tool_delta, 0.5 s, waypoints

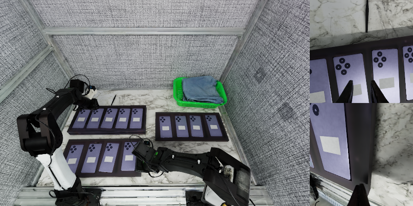R -77 753 183, -44 90 4, 90 44 0, 0. L -385 680 529, 16 91 39, 98 -11 -16, 29. Camera 800, 0 77 64, 100 0 0

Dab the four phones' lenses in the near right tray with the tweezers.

R502498501508502502500 L593515577510515504499
